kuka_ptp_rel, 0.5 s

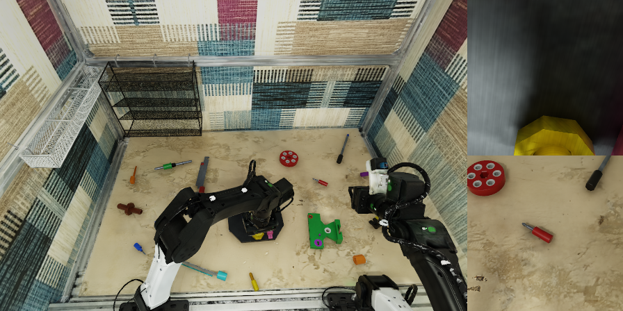R joints 0 40 45 -41 -1 0, 256 -308 233, 81 -1 -58, -2 -100 -1, 53. L joints -56 117 91 -63 -2 -68, 225 -14 54, 2 2 -100, 21 -98 -1, 42. Camera -147 70 872, 65 -2 -76, -4 -100 -1

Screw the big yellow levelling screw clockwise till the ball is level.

R: GRIP(54.2)
L: PTP_REL {A1 0.01, A2 -0.19, A3 -0.38, A4 -0.03, A5 0.02, A6 0.27}
L: GRIP(18.0)
